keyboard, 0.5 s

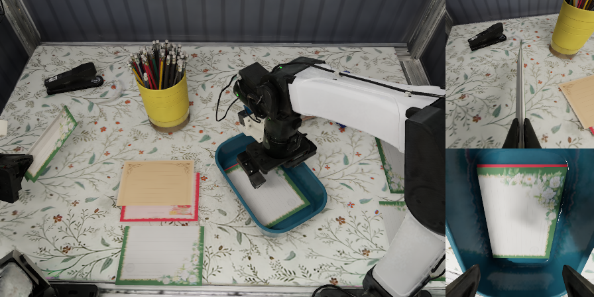R 93 608 368, 1 100 -2, 86 0 51, 88. L -392 561 372, 24 50 83, 96 -1 -28, 4. Camera 704, -1 82 58, 100 2 0

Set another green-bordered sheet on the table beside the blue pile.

R> a3 f44 w4 L> x4
